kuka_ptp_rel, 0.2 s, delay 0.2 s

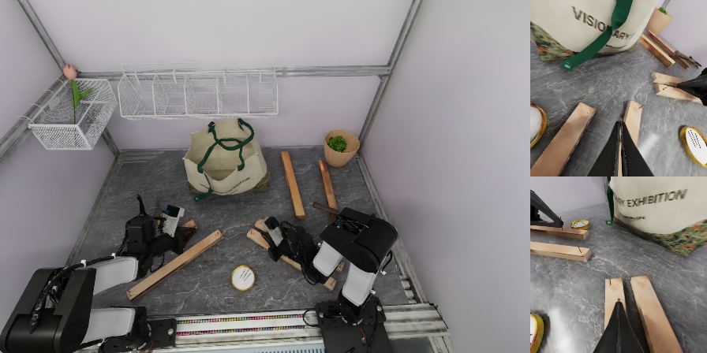R joints 40 99 10 65 -4 -1, 256 -74 49, 65 64 -41, 70 -72 -1, 0. L joints -7 76 16 23 36 2, 282 173 75, 57 -65 -50, -58 -75 32, 0. Camera -135 -24 855, 63 -7 -77, -10 -99 2

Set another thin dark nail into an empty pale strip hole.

R: PTP_REL {A1 0.12, A2 -0.38, A3 0.03, A4 -0.69, A5 0.11, A6 0.14}
R: GRIP(0.0)
L: PTP_REL {A1 -0.32, A2 4.73, A3 -0.17, A4 5.40, A5 3.35, A6 5.33}
L: GRIP(0.0)
